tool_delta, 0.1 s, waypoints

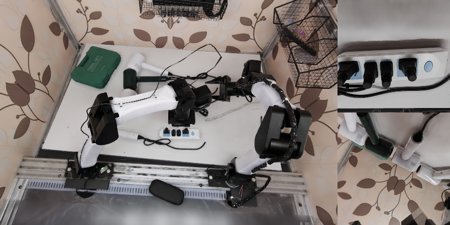R 176 654 458, -85 46 27, -4 46 -89, 54. L 59 709 317, 5 100 1, 100 -5 -2, 19. Camera 833, 1 88 47, 100 -1 0

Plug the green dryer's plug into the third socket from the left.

done
